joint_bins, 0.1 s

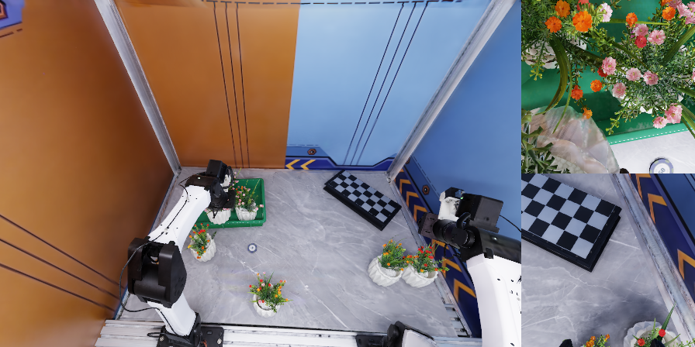R joints -21 65 69 -53 0 -1, 287 -418 265, 62 -24 -75, -36 -93 0, 46. L joints -9 100 88 -55 3 -7, 403 233 172, 37 -12 -92, -6 -99 10, 11. Camera -65 74 852, 68 4 -73, 4 -100 -1

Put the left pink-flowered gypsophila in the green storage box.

128 128 128 128 128 128 123 134 134 137 125 129 129 0
